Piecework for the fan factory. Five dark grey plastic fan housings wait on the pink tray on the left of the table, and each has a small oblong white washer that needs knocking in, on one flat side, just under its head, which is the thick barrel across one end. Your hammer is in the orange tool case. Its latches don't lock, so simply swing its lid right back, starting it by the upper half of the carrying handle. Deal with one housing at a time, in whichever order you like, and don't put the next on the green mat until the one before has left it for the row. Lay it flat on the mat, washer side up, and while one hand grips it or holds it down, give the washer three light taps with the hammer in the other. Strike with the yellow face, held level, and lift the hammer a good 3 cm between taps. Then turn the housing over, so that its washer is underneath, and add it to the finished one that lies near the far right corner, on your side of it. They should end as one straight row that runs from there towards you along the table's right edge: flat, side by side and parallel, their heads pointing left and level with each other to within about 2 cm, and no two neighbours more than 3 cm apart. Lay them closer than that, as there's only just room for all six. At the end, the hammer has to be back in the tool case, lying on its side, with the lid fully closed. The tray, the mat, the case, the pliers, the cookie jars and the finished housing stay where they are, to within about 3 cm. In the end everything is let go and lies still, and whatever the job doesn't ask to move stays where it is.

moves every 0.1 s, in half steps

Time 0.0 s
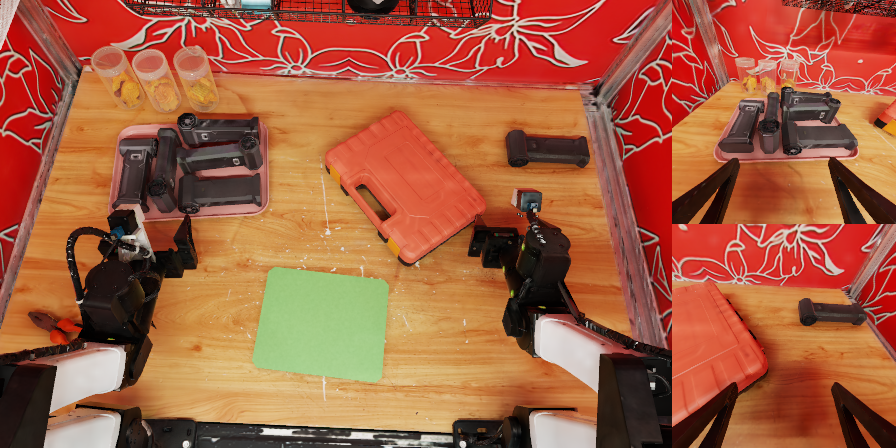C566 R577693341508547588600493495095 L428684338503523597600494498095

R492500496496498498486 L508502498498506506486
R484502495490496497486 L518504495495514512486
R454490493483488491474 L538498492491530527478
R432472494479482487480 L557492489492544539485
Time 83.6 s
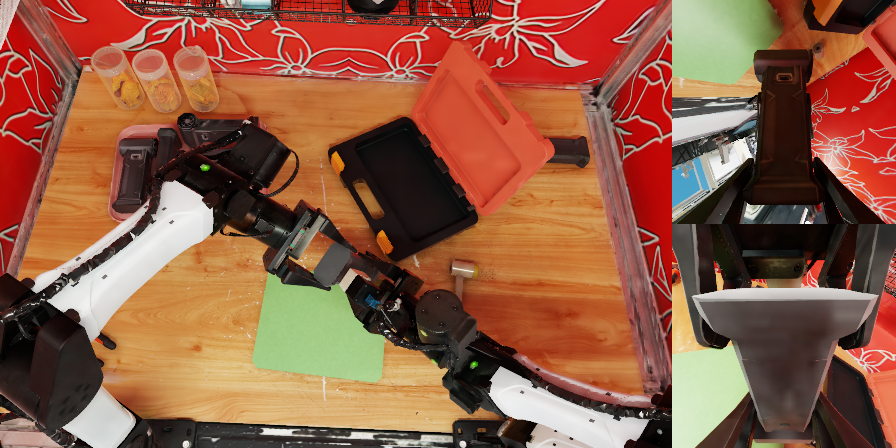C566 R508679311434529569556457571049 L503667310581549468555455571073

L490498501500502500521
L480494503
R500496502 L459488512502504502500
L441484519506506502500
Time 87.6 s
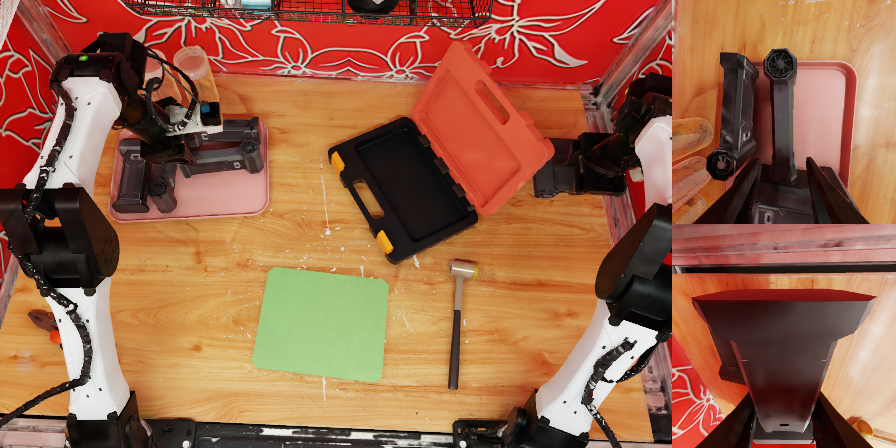C566 R612692362493598521499521402049 L440689373537592511509508401049

R473514516478504509490 L500492502
R476514497478504509490 L502492502
R479516477478504509490 L502492502
R482518469478502509490 L502492502
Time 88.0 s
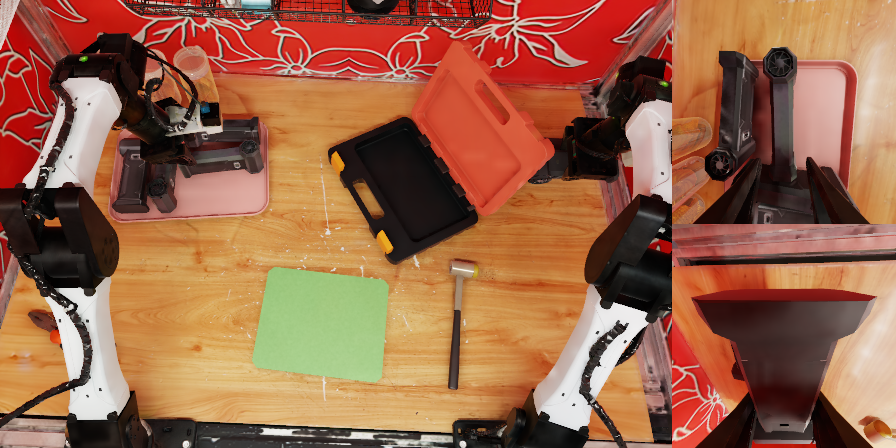C566 R610692368492598520498520402049 L440690373537592511509508401049

R484518467480502509490 L502492502
R486518469482502507490 L502490502
R486516471482502507490 L502490502
R486516471482502507490 L502492500
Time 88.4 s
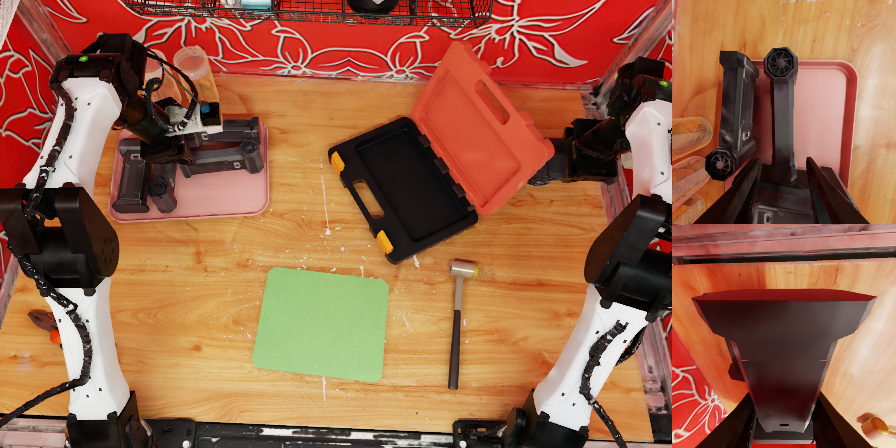C566 R610692367492598519498518402049 L440690373537592511509508401049

R488516473484502507490 L502492500
R491512478488500505490 L502494500
R493504486492500502490
R496502492
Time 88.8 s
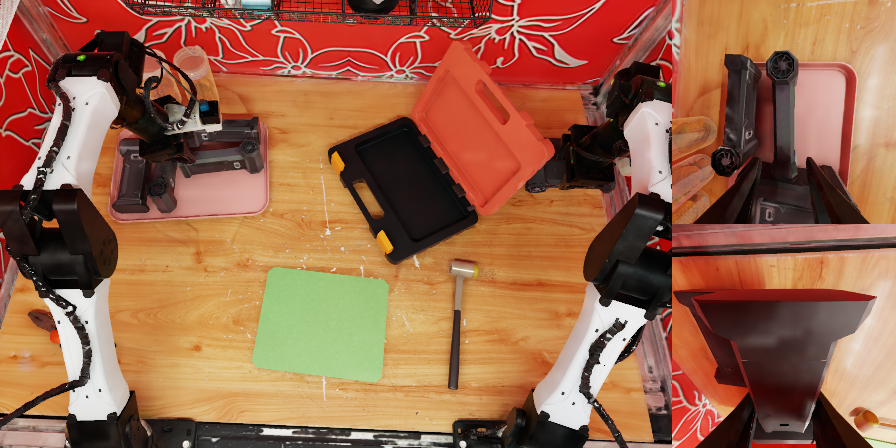C566 R609694364489599513497512401049 L440688373537592512509509401049

R498500496
R498500500
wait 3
R498508504 L504508504
R496514506498500500490 L506516508
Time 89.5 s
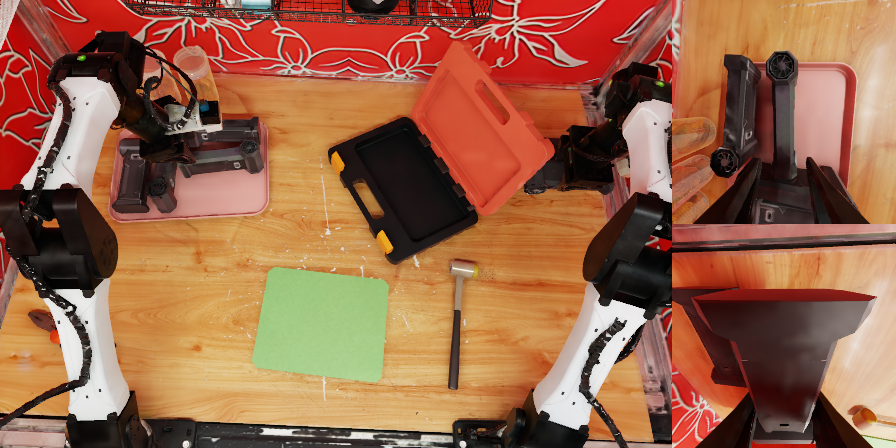C566 R608694364489599511497511401049 L440688374538592512510509401049

R495534512492500500490 L513534509
R493552518486502503490 L519552511500500500500
R493560518484502503490 L523566511
R495560510484502503490 L527568513
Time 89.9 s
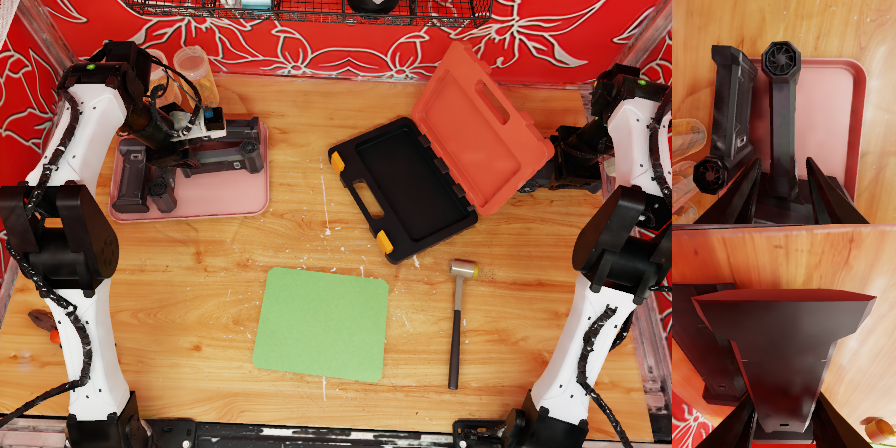C566 R607702368488599507497506400049 L441694374538592512510508401049

R498544500488500501490 L527560517
R502528496492500500490 L523558515
R502514494 L517548513
R504506496 L511544509
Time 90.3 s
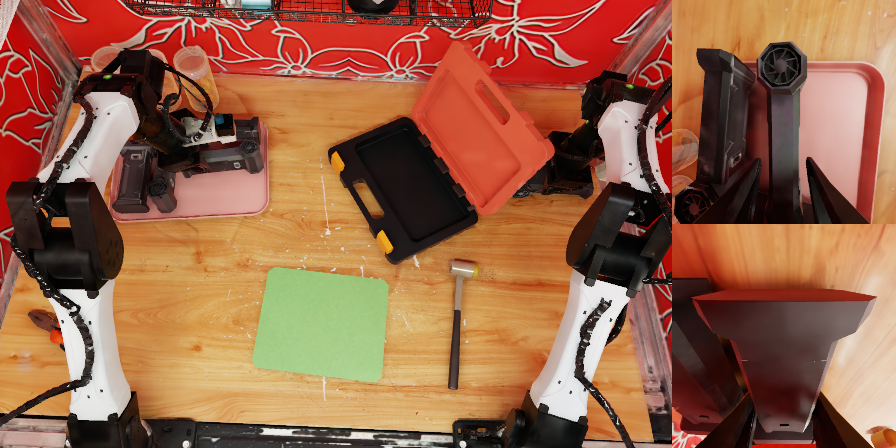C566 R606707368486599503497503400049 L444699375538591514510511401049

R504504496 L508538506
R504504496 L506536502494500502500
R504504496 L506534500492500502500
R504504496 L506534498492500502500
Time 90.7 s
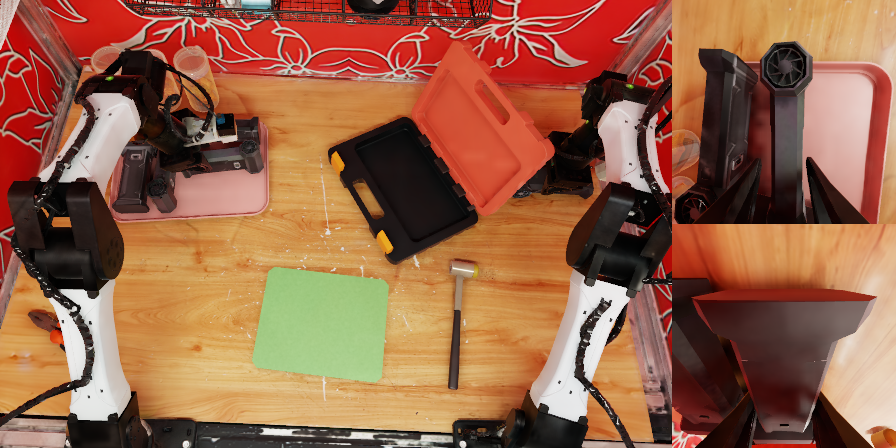C566 R606707368486599503497503400049 L445699376538591515511512401049

R504504496 L504534498492502502500
R504504496 L504532498494502502500
R504504496 L504526500
R502504496 L502512502
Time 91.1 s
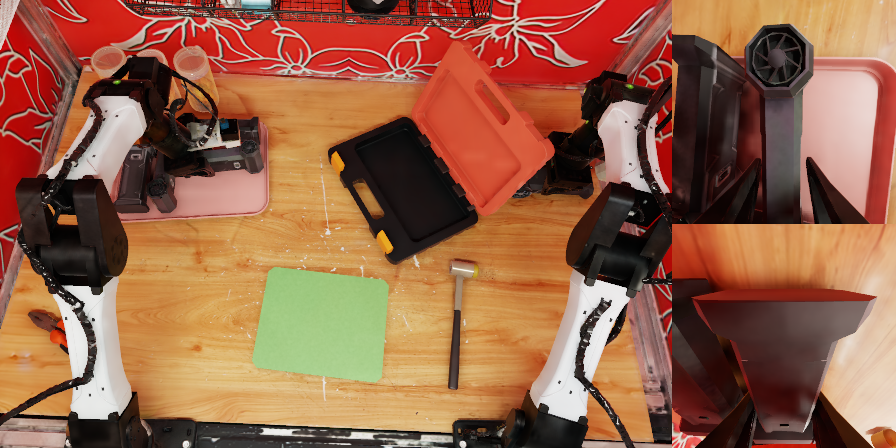C566 R606707368487599503497502400049 L446703375538592511510508401049

R502504496
R502502498 L496496504
R500502498 L496498502
L496500500
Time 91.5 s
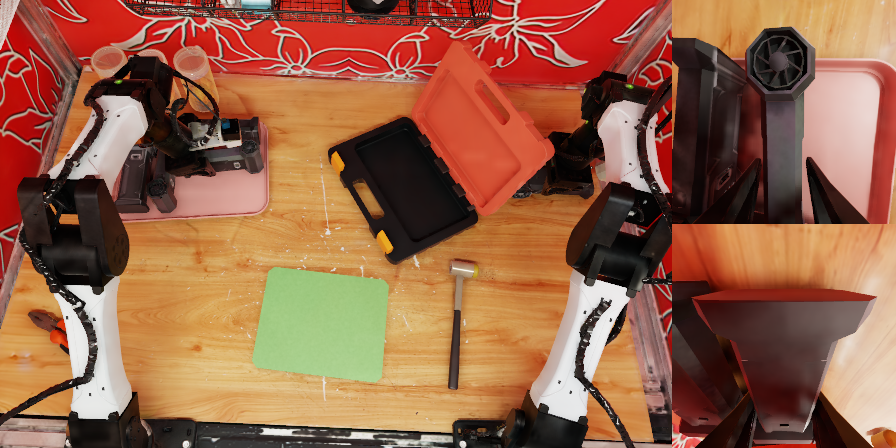C566 R606707368487599503497502400049 L446703376538592512510509401049

L496500500
hold
hold
hold
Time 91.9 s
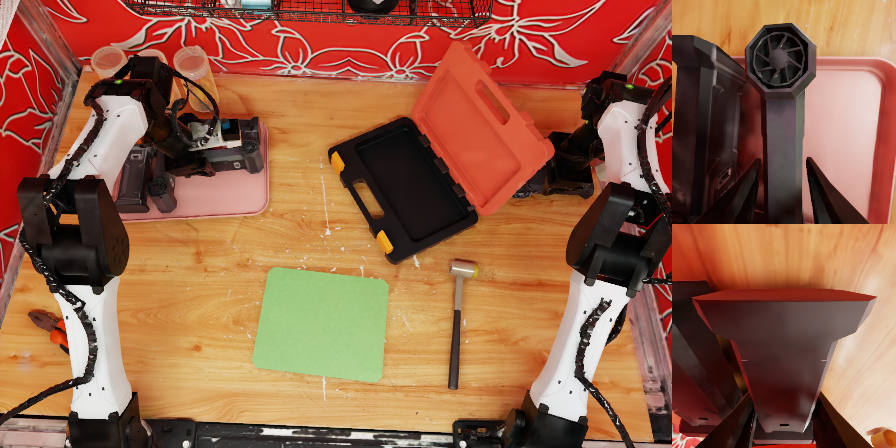C566 R606707368487599503497502400049 L446703376537592512510509401049

R500502498498500500515 L498500500500500500460
R500502498498500500515 L500500500500500500460
R500502498498500500513 L500498500500500500469
L500498502500500500469
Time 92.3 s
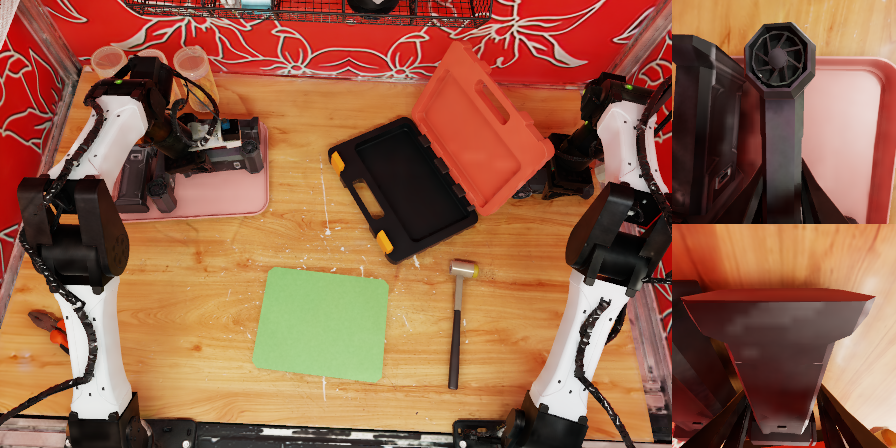C566 R606708368487599501497501400063 L445703375537592512510508401031

L498498500500500500469
R502498504 L500498500
hold
hold
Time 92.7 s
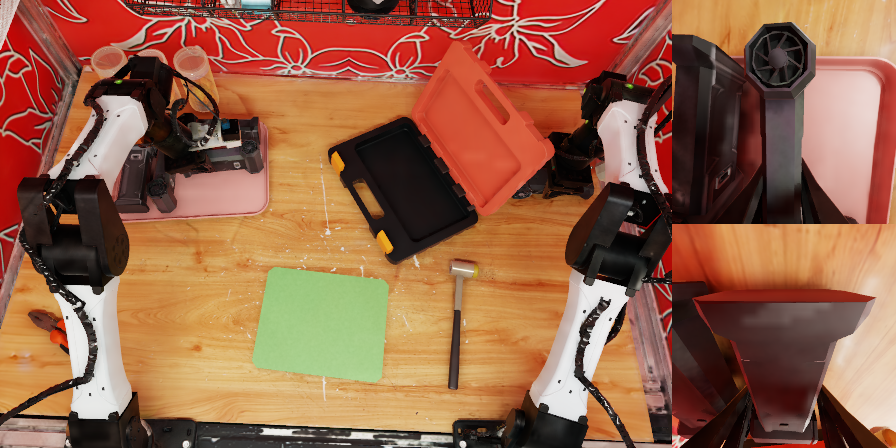C566 R606708368487599502497501400063 L445703375537592512510508401031

R500490498502500500500
R500480498
R502456494508500498500
R504432492512500497500
R507418474516500497500
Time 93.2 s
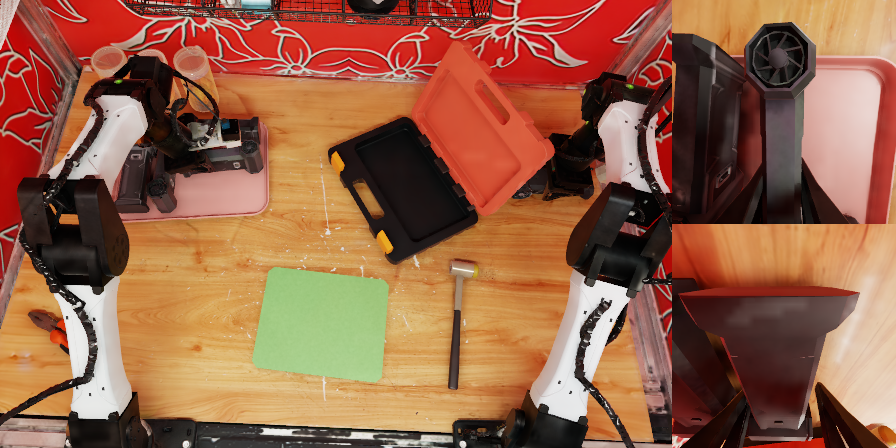C566 R606706367487599501497501400063 L445703375537592512510508401031

R510406461520498495500
R512422427518498495500
R517442409518498495500
R514464389516498495500
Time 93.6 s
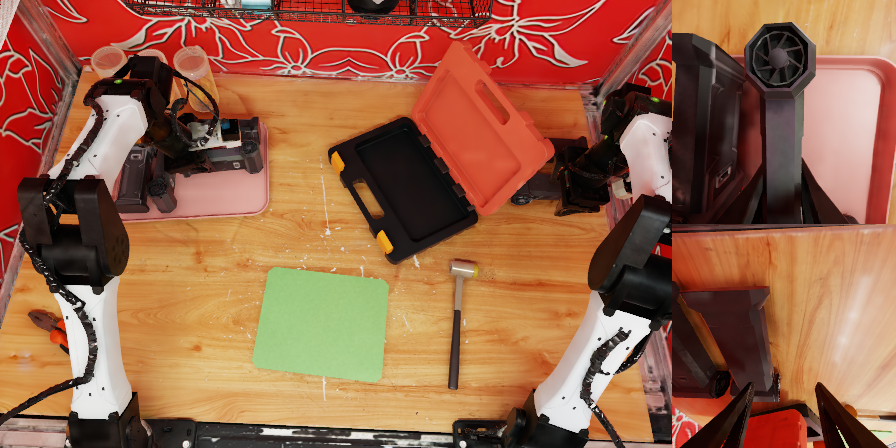C566 R606698351487599503495502400063 L445703375537592512510508401031

R509474383516496495500
R506478391516494495500
R504478400516494495500
R506480430516494495500
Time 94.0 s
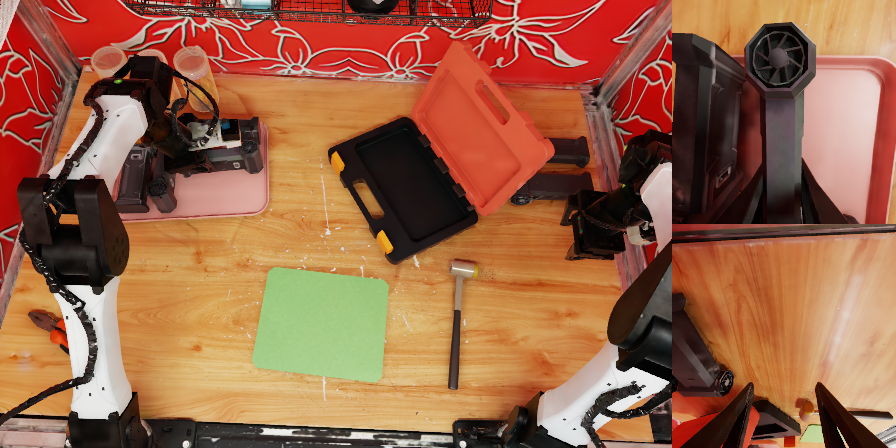C566 R606696330486599503495503400063 L445703375537592512510508401031

R505484448514496495500
R505486480512494495500
R502488494512494495500
R502488502510496495500
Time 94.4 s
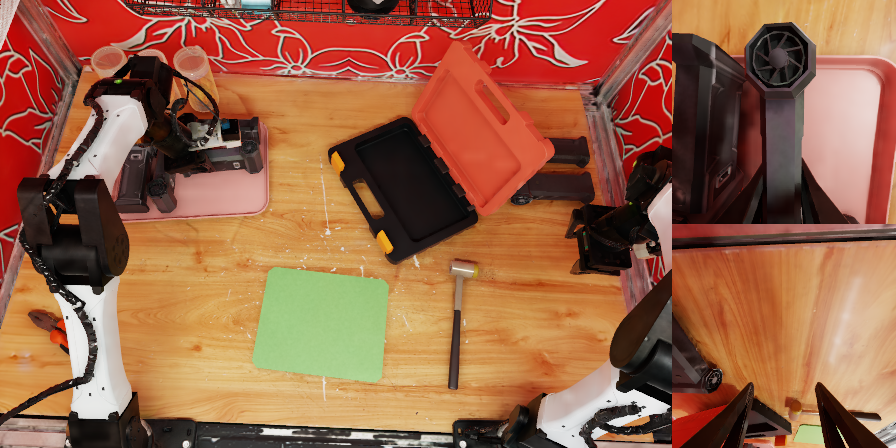C566 R606696326487599505495504400063 L445703375537592512510508401031

R502488502510496497500
R502488500508496498500
R502488500508496498500
R500488500508498498500
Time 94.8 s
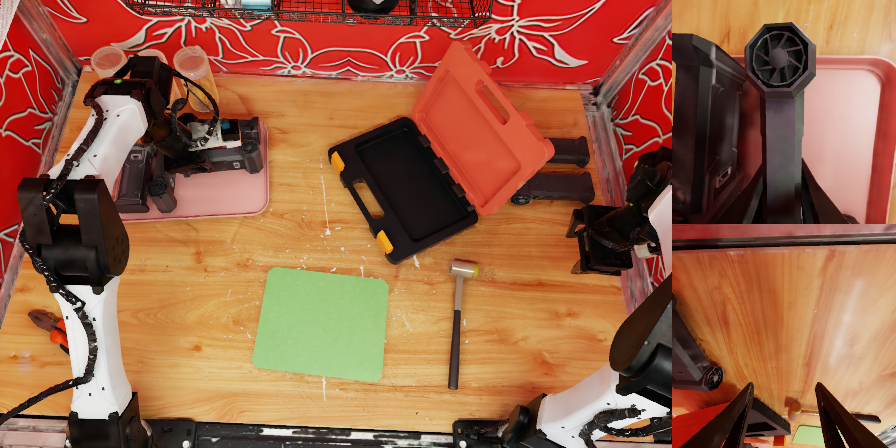C566 R607695326488599506497506400063 L445703375537592512510508401031

R500492502
hold
hold
hold
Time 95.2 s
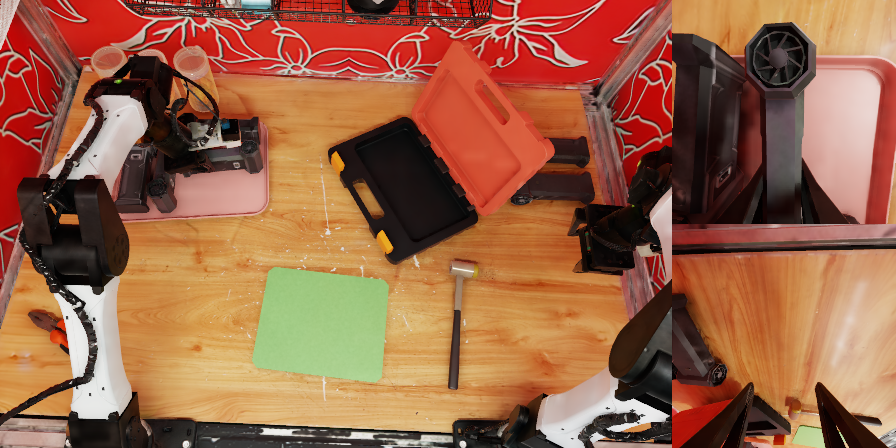C566 R607694326489599509497509400063 L445703375537592512510508401031

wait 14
R500508504 L500498500
R498514508496500500500 L500494500
R495530522492500500500 L500482498
R494542538488500501500 L500472496
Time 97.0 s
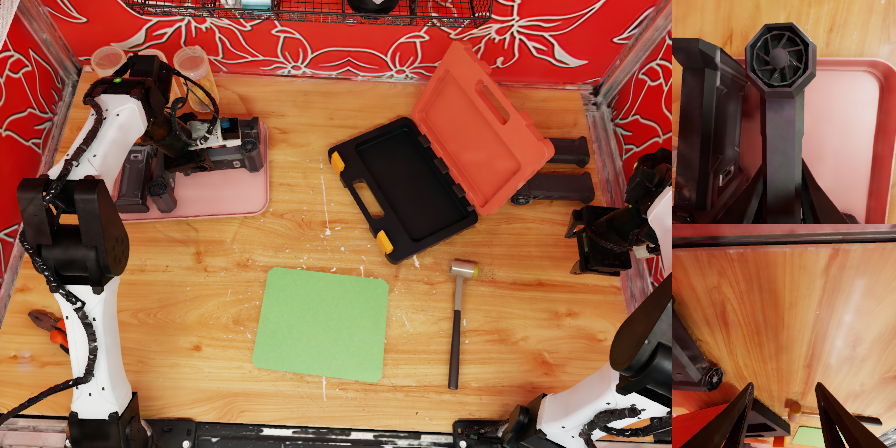C566 R606697326487599506497505400063 L445702376537592512510509401031

R497546552488500499500 L500456494498500500490
R497544562490498495500 L500444492
R501532552494500492500 L500436492
R504522542496500492500 L499438490
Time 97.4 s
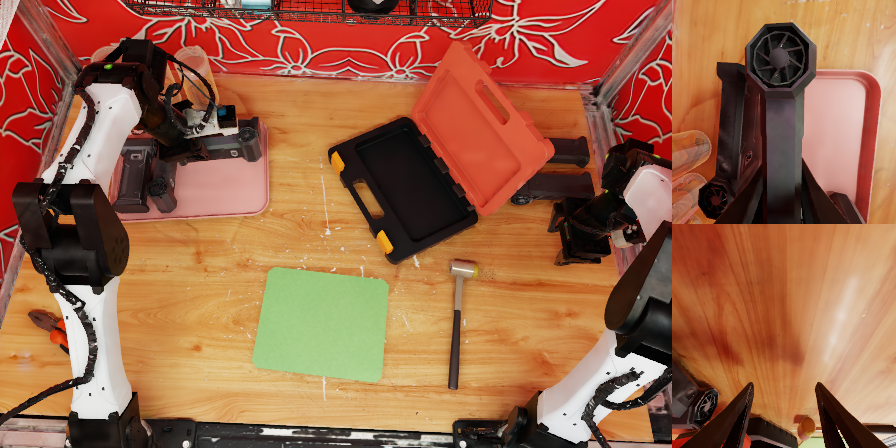C566 R604705333485599499499499400063 L445695377537592514510510401031

R507508526498502494500 L499454488
R509498518500502494500 L499472488494500500490
R507494512500502494500 L499496484492500500490
R507494510500502494500 L499510484490500501490
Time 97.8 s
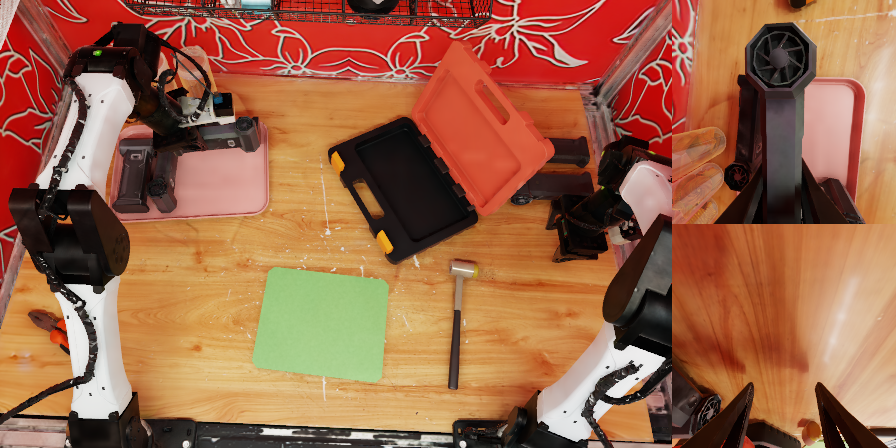C566 R605707335486599498499498400063 L446687377538592514510511401031

R507494510500502494500 L499510488492500500490
R507494510 L500508492
R504496506 L500504494
hold
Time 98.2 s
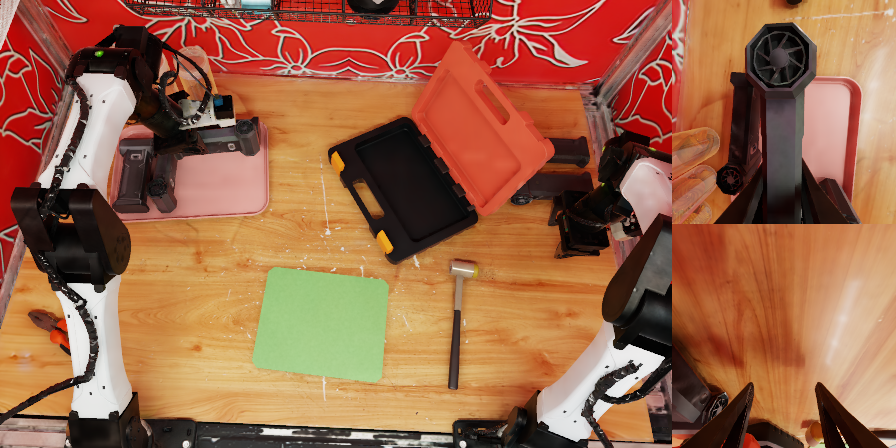C566 R605706337488599499498499400063 L445688376537592512510509401031

R500502496
hold
hold
hold
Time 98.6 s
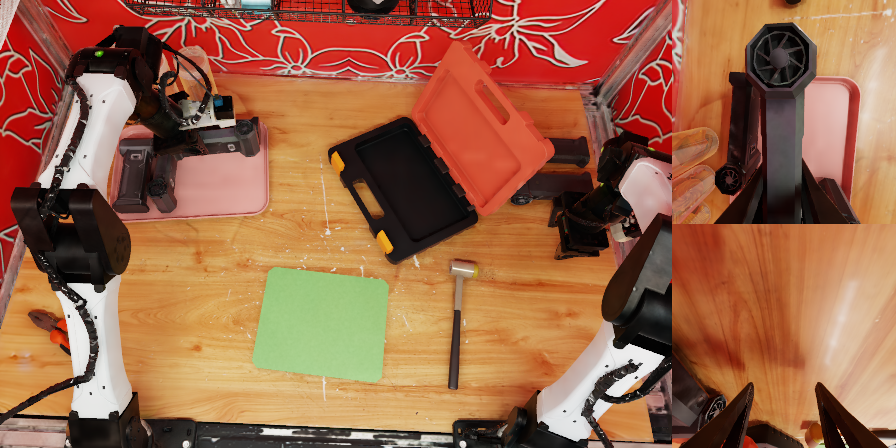C566 R605706336488599498498498400063 L445688376537592512510508401031

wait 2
R500500534
R500500566498500502500
R501500596500500500500
R499502598
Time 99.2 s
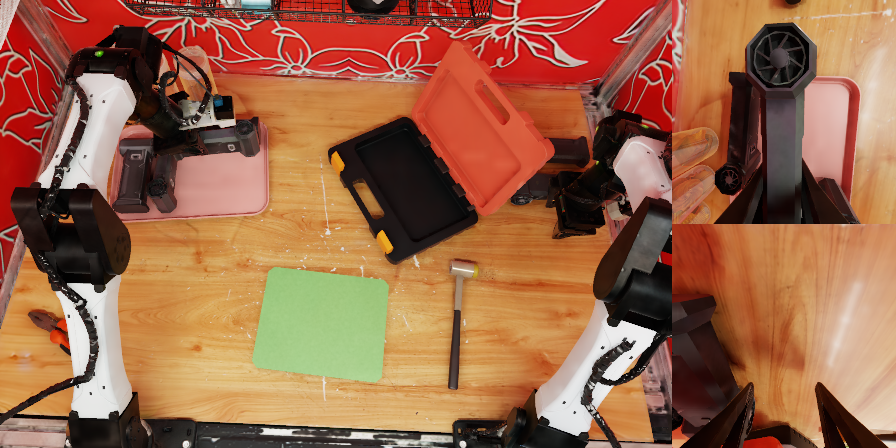C566 R606706349489599499499499400063 L445688376537592511510508401031

R495502522500502502500
R495502454
R492500396
R500480396
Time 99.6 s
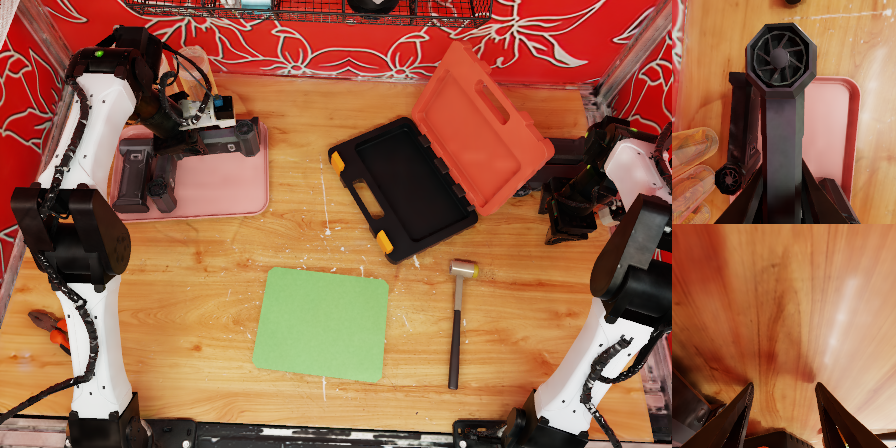C566 R604709345488599495499495400063 L445688376537592511510508401031

R506478436508500500500
R509482479510498497500
R509488510512496497500
R504492506508496498500
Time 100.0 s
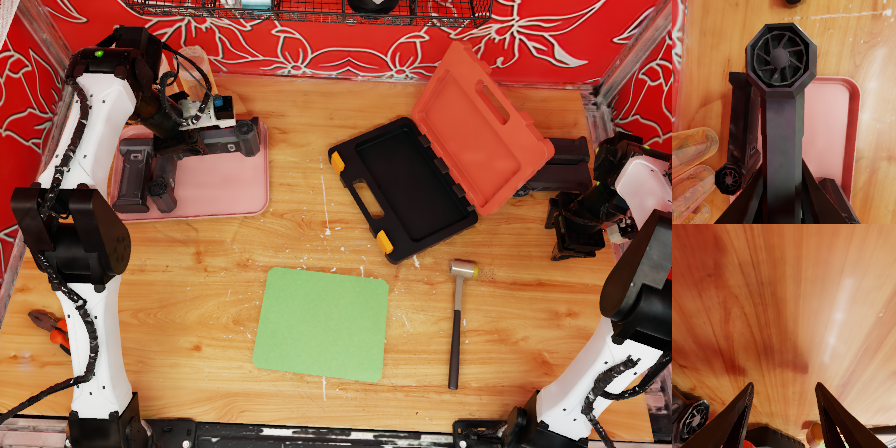C566 R604707336487599495497495400063 L445688376537592511510508401031

R504492504508496498500
R502492502506496498500
R502492502506496498500
R502490500
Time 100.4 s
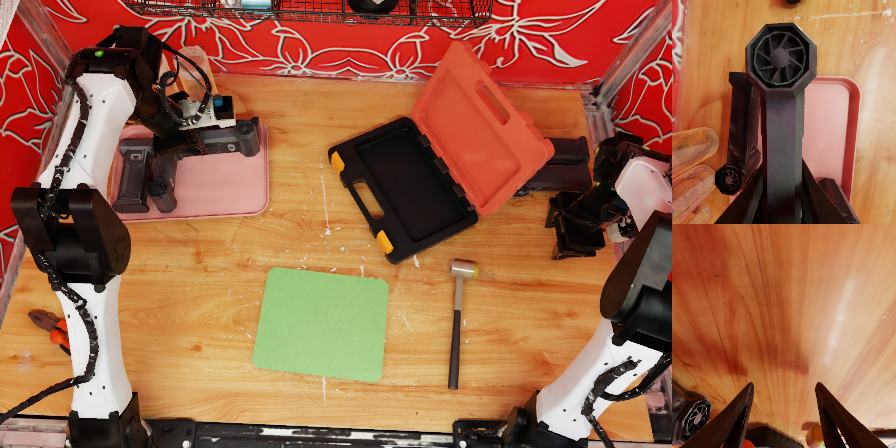C566 R605707336488599497498497400063 L445688376537592511510508401031

R502492500
hold
hold
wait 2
R499494490 L510498493498494496490
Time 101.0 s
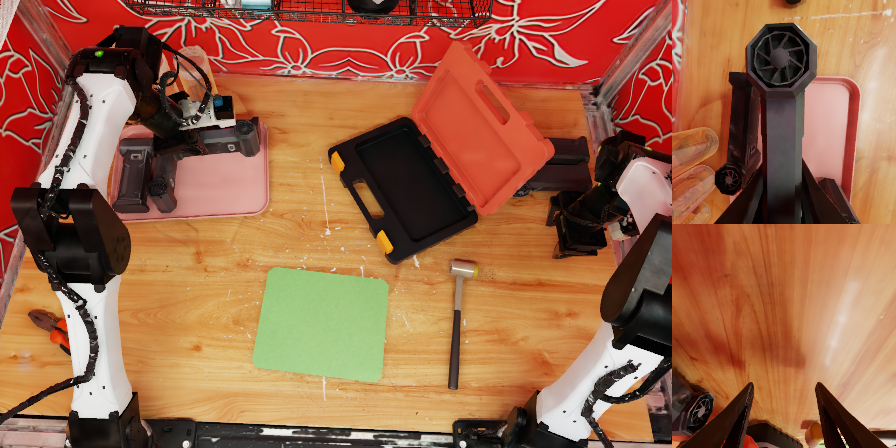C566 R605706336488599498499498400063 L445688376537592511510508401031

R499488482 L521496487495490490490
R496466464498500502500 L548490461487478479490
R493444452 L575470442482468467490
R469426446502494504500 L608442420476458457490
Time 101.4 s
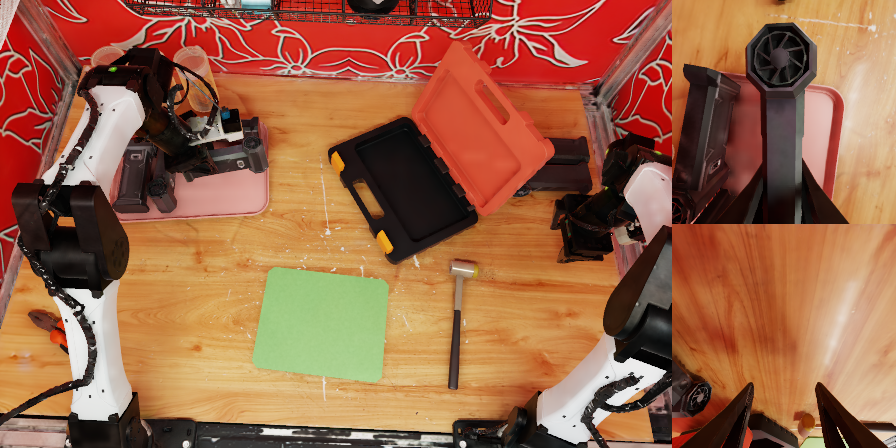C566 R604701332489599500499500400063 L451694368543590503519494402031

R445418443506486508500 L627424413471452450490
R401420457511476511506 L637424408461448448490
R370424475515468517506 L637434404451448449490
R341430491517460521506 L633444400439450451490
